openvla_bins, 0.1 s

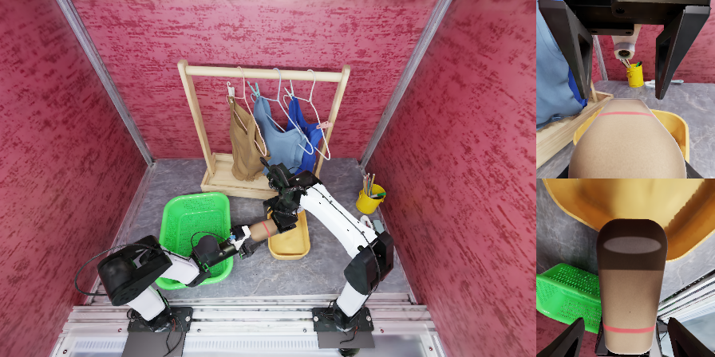R 17 152 777, -34 59 73, 48 78 -40, 78. L -34 195 792, 88 -37 31, 47 77 -43, 61. Camera 899, 3 -64 -77

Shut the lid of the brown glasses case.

128 129 129 128 128 128 212 128 128 128 128 128 128 132
